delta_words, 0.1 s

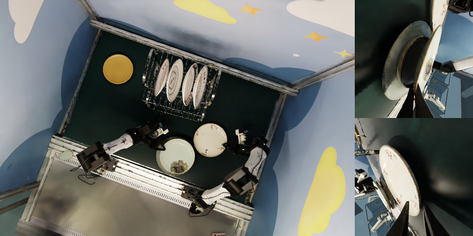R 280 1426 -58, -68 71 19, 67 70 -23, 27. L -84 1396 -76, 67 56 -49, 51 -82 -24, 4. Camera 1457, 0 100 7, 100 0 0

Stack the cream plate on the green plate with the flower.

R left 10 down 9 away 17 tipaway 3 cw 2 tipleft 1 open 1 L left 7 down 16 near 4 tipleft 2 close 4
